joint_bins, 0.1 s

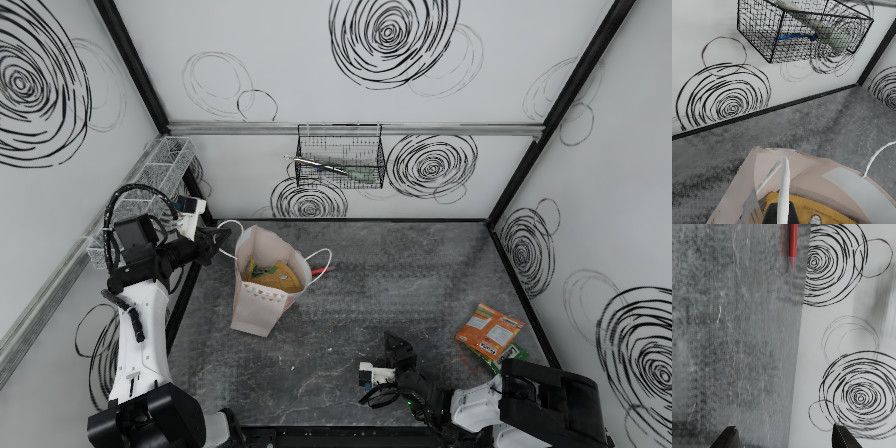R joints 67 90 9 57 47 -72, 227 -83 86, 92 29 -27, 26 10 96, 50. L joints 23 81 80 -33 58 17, 384 327 355, 75 -60 -29, -55 -80 23, 2. Camera -75 64 892, 67 0 -74, 0 -100 1

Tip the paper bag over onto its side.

128 129 128 128 129 128 136 129 130 130 125 128 130 0
